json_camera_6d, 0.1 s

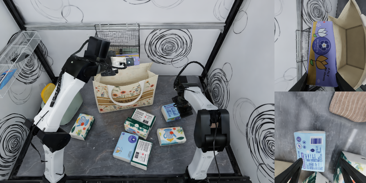R 257 108 919, 15 49 86, 29 81 -51, 81. L -104 -137 723, 26 -27 93, 10 96 26, 48. Camera 879, 1 -64 -77
{"right": {"position": [0.257, 0.108, 0.919], "rotation": [0.945, -0.328, 0.017, 0.290, 0.810, -0.510], "gripper": 0.081}, "left": {"position": [-0.104, -0.137, 0.723], "rotation": [0.960, -0.022, -0.278, 0.097, 0.961, 0.258], "gripper": 0.048}}

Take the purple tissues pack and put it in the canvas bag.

{"right": {"position": [0.257, 0.108, 0.919], "rotation": [0.945, -0.328, 0.016, 0.290, 0.810, -0.511], "gripper": 0.074}, "left": {"position": [-0.108, -0.128, 0.728], "rotation": [0.954, -0.035, -0.297, 0.098, 0.975, 0.202], "gripper": 0.042}}
